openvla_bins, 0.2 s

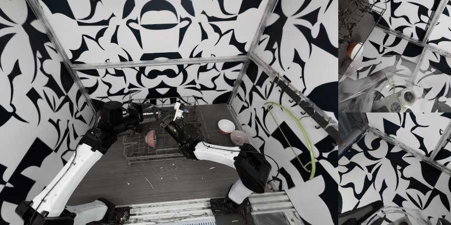R -63 -8 656, -69 -71 11, -2 17 99, 69. L -92 8 647, 65 -29 70, -3 -93 -36, 79. Camera 862, -1 -69 -73

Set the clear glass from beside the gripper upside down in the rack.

127 128 128 127 127 127 159 128 129 129 128 128 128 196
